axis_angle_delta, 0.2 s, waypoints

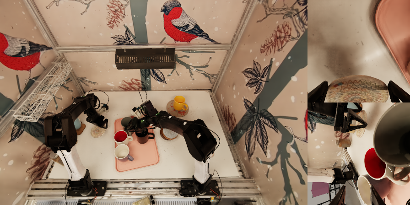R 273 91 160, -15 87 -47, 25 -43 -87, 37. L 357 302 72, -4 -11 -99, -44 -89 11, 90. Camera -127 -65 877, 65 1 -76, -1 -100 -1

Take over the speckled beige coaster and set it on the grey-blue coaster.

right position: 1.1 4.8 2.7; rotation: 0.55 -0.83 -0.04 7.8; gripper: 3.7
left position: -1.0 -0.7 1.2; rotation: -0.55 0.05 0.83 9.6; gripper: 8.7
